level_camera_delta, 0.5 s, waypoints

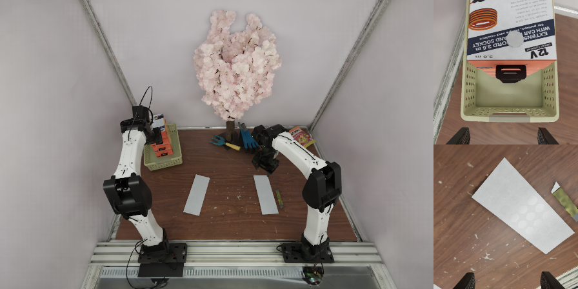R 208 736 441, 2 100 -7, 74 -6 -67, 59. L -329 642 572, -15 84 52, 97 1 26, 59. Camera 887, -2 77 64, 100 2 0

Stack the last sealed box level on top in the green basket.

R500500500500500500501 L498489478500500499501
